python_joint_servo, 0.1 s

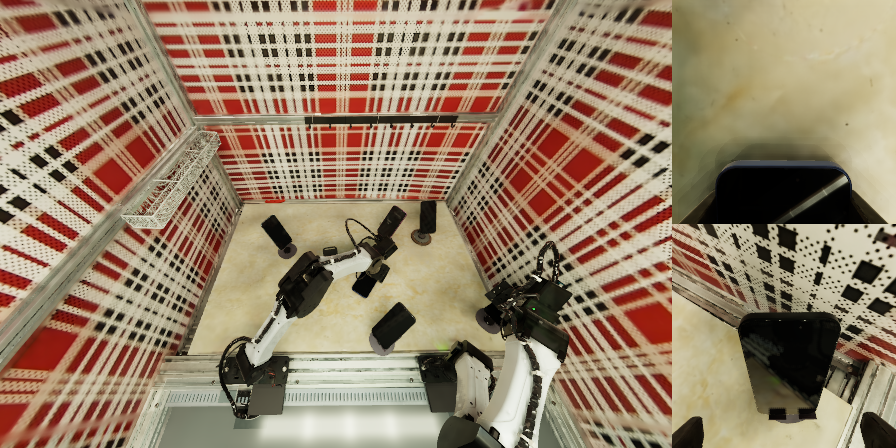R joints -43 36 39 -49 11 11, 139 -474 185, 38 -60 -70, -85 -53 -1, 93. L joints -53 134 104 -40 -7 -16, 338 -101 15, 28 -20 -94, -59 -81 -1, 71. Camera -53 54 799, 63 0 -77, 0 -100 0
right.servo_j([-0.745, 0.620, 0.673, -0.847, 0.192, 0.199])
right.gripper.move(0.093)
left.servo_j([-0.917, 2.339, 1.807, -0.693, -0.120, -0.272])
left.gripper.move(0.071)

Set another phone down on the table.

right.gripper.move(0.094)
left.servo_j([-0.920, 2.230, 1.825, -0.808, -0.184, -0.354])
left.gripper.move(0.031)
